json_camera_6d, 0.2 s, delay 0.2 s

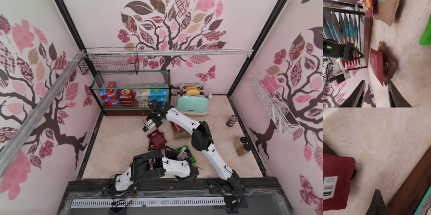R -85 127 930, -49 51 71, -69 -73 5, 0. L 37 267 818, -34 -46 82, 18 82 53, 38. Camera 883, -1 -64 -77
{"right": {"position": [-0.085, 0.127, 0.930], "rotation": [-0.543, 0.463, -0.700, -0.685, -0.727, 0.050], "gripper": 0.000}, "left": {"position": [0.037, 0.267, 0.818], "rotation": [0.922, -0.334, 0.197, 0.185, 0.825, 0.535], "gripper": 0.038}}

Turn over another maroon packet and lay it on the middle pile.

{"right": {"position": [-0.085, 0.127, 0.930], "rotation": [-0.543, 0.463, -0.700, -0.685, -0.727, 0.050], "gripper": 0.000}, "left": {"position": [0.029, 0.265, 0.815], "rotation": [0.924, -0.302, 0.235, 0.132, 0.828, 0.545], "gripper": 0.038}}
